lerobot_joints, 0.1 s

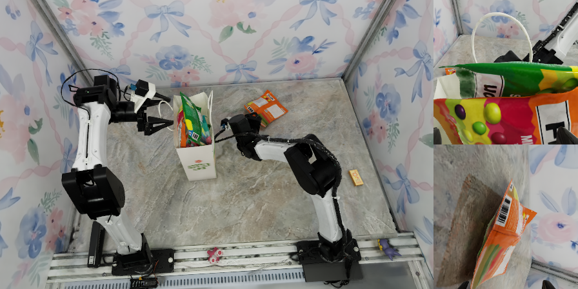R joints 34 125 75 11 46 -60, 501 -112 68, 85 -30 -44, 42 -14 90, 52. L joints 6 109 110 -84 75 82, 379 184 325, 13 -96 -26, -99 -14 1, 83. Camera -103 46 970, 49 0 -87, -5 -100 -2
{"right_j1.pos": 34.0, "right_j2.pos": 125.5, "right_j3.pos": 75.4, "right_j4.pos": 10.7, "right_j5.pos": 46.4, "right_j6.pos": -60.0, "right_grip.pos": 56, "left_j1.pos": 6.1, "left_j2.pos": 108.5, "left_j3.pos": 110.3, "left_j4.pos": -84.5, "left_j5.pos": 75.3, "left_j6.pos": 82.1, "left_grip.pos": 89}

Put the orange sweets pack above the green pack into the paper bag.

{"right_j1.pos": 32.2, "right_j2.pos": 133.0, "right_j3.pos": 78.4, "right_j4.pos": 15.5, "right_j5.pos": 45.0, "right_j6.pos": -62.1, "right_grip.pos": 56, "left_j1.pos": 6.1, "left_j2.pos": 108.5, "left_j3.pos": 110.3, "left_j4.pos": -84.5, "left_j5.pos": 75.3, "left_j6.pos": 82.1, "left_grip.pos": 87}
